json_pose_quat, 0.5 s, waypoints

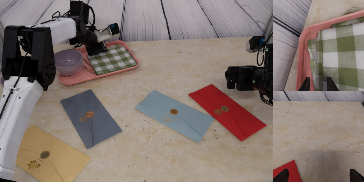R 395 -313 85, 88 -3 -48, -2 -100 3, 88. L 663 146 37, 60 -40 -69, -80 -31 -51, 23. Camera -149 40 516, 74 -3 -67, -4 -100 -1
{"right": {"position": [0.395, -0.313, 0.085], "rotation": [0.018, 0.859, 0.000, 0.511], "gripper": 0.088}, "left": {"position": [0.663, 0.146, 0.037], "rotation": [0.037, -0.710, 0.585, -0.390], "gripper": 0.023}}

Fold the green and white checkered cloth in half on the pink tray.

{"left": {"position": [0.663, 0.147, 0.023], "rotation": [0.039, -0.713, 0.581, -0.390], "gripper": 0.021}}
